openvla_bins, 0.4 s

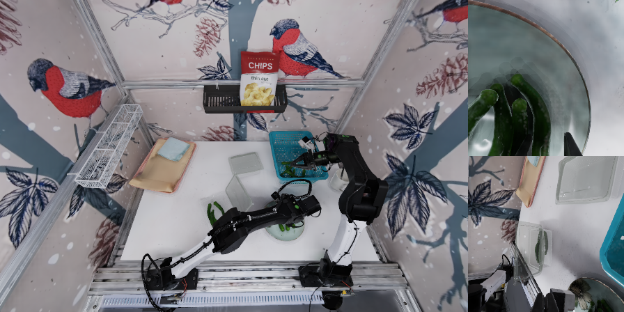R 264 37 843, -89 23 40, 46 37 81, 0. L 265 267 890, 20 24 95, 75 -66 1, 26. Camera 898, 0 -64 -77

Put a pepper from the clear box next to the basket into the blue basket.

128 128 128 128 128 128 0 110 116 101 129 129 130 69
